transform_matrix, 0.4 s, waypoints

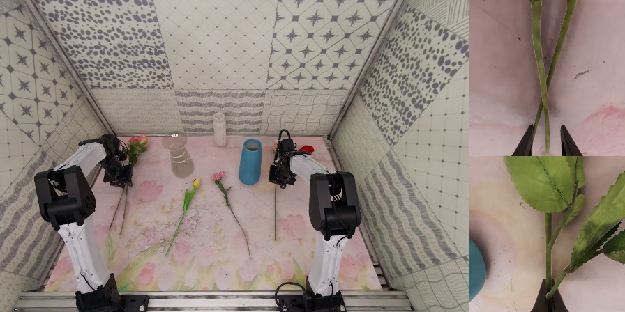R 449 -249 22, 26 10 -96, -17 -97 -15, 4. L 427 400 26, -1 -1 -100, 21 -98 1, 29. Camera -46 -60 800, 63 0 -77, 0 -100 1
right matrix: 0.950 -0.173 0.261 0.449 -0.205 -0.973 0.102 -0.249 0.236 -0.151 -0.960 0.022; gripper: 0.004
left matrix: 0.977 0.215 -0.007 0.427 0.215 -0.977 -0.008 0.400 -0.009 0.006 -1.000 0.026; gripper: 0.029

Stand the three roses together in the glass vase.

right matrix: 0.956 -0.179 0.234 0.441 -0.206 -0.974 0.097 -0.247 0.210 -0.141 -0.967 0.016; gripper: 0.000
left matrix: 0.975 0.223 -0.023 0.427 0.223 -0.975 0.003 0.404 -0.022 -0.008 -1.000 -0.002; gripper: 0.030
